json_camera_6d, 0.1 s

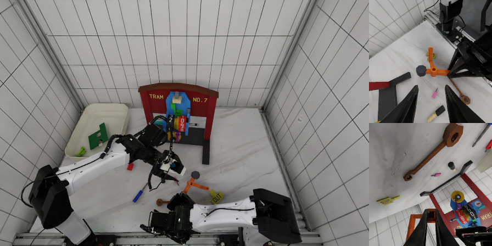R -5 290 773, 1 -20 98, -77 -63 -12, 12. L -22 196 752, 72 57 40, -46 82 -35, 50. Camera 880, 0 -64 -76
{"right": {"position": [-0.005, 0.290, 0.773], "rotation": [-0.636, 0.756, 0.156, -0.772, -0.625, -0.117], "gripper": 0.012}, "left": {"position": [-0.022, 0.196, 0.752], "rotation": [0.525, -0.066, -0.849, -0.456, 0.820, -0.345], "gripper": 0.050}}

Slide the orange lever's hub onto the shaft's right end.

{"right": {"position": [-0.034, 0.274, 0.772], "rotation": [-0.605, 0.779, 0.164, -0.796, -0.582, -0.168], "gripper": 0.000}, "left": {"position": [-0.011, 0.203, 0.760], "rotation": [0.529, -0.066, -0.846, -0.449, 0.824, -0.345], "gripper": 0.051}}
